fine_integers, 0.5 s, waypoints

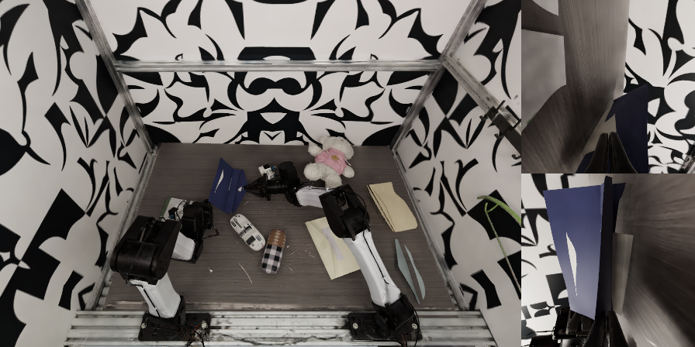R 480 110 45, 9 97 -24, -7 -23 -97, 1. L 398 256 70, 93 -6 -37, 36 -3 93, 0. Camera -123 66 904, 62 -1 -78, 0 -100 1
47963,10978,4513,-18062,1287,-371,54,39773,25572,6989,15274,14140,9719,0

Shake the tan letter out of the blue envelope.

47761,11781,5095,-17943,1024,-541,0,39892,25080,7031,15320,13835,9663,0
